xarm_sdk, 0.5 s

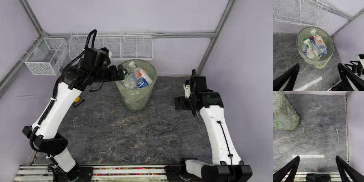R 287 -303 255, 48 -1 -88, 0 -100 0, 92. L 376 51 405, 67 -45 -59, -24 -89 39, 92. Camera -121 -40 885, 62 0 -78, -1 -100 0
right.set_servo_cartesian([287.2, -303.0, 255.3, 179.7, -28.7, -0.1])
right.set_gripper_position(843)
left.set_servo_cartesian([375.9, 51.0, 405.2, 146.2, -44.8, 10.0])
left.set_gripper_position(840)

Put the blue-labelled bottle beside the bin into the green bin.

right.set_servo_cartesian([288.3, -303.0, 256.1, 179.7, -29.0, -0.1])
right.set_gripper_position(850)
left.set_servo_cartesian([367.5, 55.3, 413.9, 144.7, -45.0, 10.5])
left.set_gripper_position(850)
